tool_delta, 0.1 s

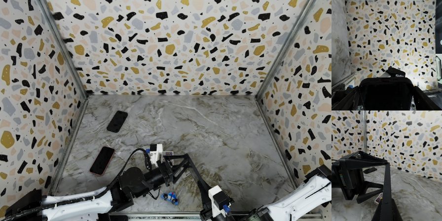R 124 597 205, -43 -2 90, 90 -10 43, 9. L 73 609 283, 89 -10 44, -8 -99 -7, 74. Camera 889, 1 76 65, 100 -1 0

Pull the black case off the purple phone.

R498492498505498502491 L501500510501498500490
